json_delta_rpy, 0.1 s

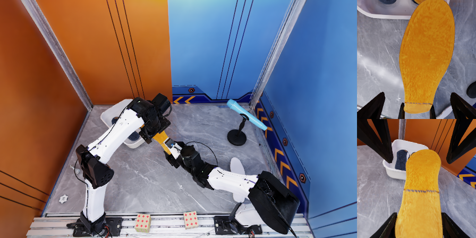R 298 -15 168, 75 57 -33, 66 -71 25, 58. L 348 47 221, 27 -5 -96, 66 -72 22, 90. Camera -129 -56 878, 65 0 -76, -1 -100 -1

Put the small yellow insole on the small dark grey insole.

{"right": {"position": {"x": -0.2, "y": -0.2, "z": -0.4}, "grip": 0.42}, "left": {"grip": 1.00}}
